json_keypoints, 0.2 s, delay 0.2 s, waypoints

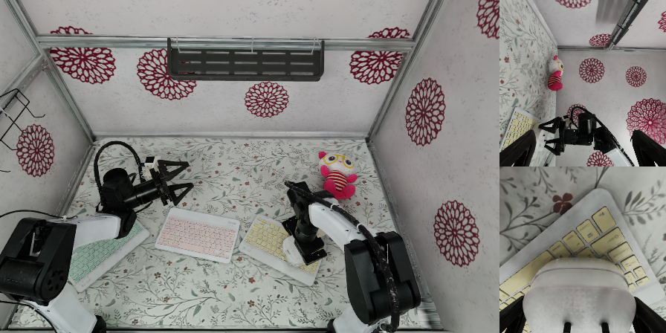R 262 -231 45, 2 -1 -100, -91 -42 -1, 92. L 402 107 207, 48 -88 -1, 1 -1 100, 93. Camera -112 -71 881, 63 -1 -77, 0 -100 1
{"right": {"points": [260.4, -229.7, 165.1, 313.3, -207.2, 45.8, 211.4, -254.0, 44.4]}, "left": {"points": [343.9, 211.8, 208.0, 402.3, 106.3, 262.9, 400.8, 106.9, 150.3]}}

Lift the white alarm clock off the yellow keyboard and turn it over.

{"right": {"points": [259.9, -228.9, 164.3, 310.6, -206.5, 44.7, 211.6, -252.8, 44.0]}, "left": {"points": [344.0, 211.7, 207.4, 402.2, 106.3, 263.2, 401.1, 106.7, 149.8]}}
